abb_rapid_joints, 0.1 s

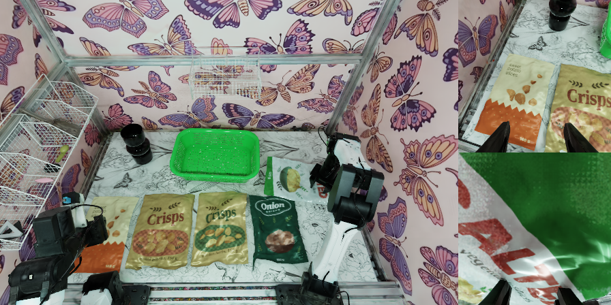R joints -17 121 98 -77 -3 20, 354 -403 82, -13 11 -98, -60 -80 -1, 44. L joints 9 28 48 -65 -5 -4, 162 345 230, 69 19 -70, 26 -97 0, 55. Camera -112 -54 895, 63 0 -78, -1 -100 0
T_ROB_R: MoveAbsJ [-16.8,120.8,98.5,-76.7,-3.2,20.0], vmax, fine, tool0;
T_ROB_R: g_MoveTo 43.6;
T_ROB_L: MoveAbsJ [8.8,27.8,47.8,-64.8,-5.1,-3.7], vmax, fine, tool0;
T_ROB_L: g_MoveTo 54.7;

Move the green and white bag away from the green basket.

T_ROB_R: MoveAbsJ [-18.3,118.0,95.2,-76.5,2.8,-10.3], vmax, fine, tool0;
T_ROB_R: g_MoveTo 42.4;
T_ROB_L: g_MoveTo 54.5;
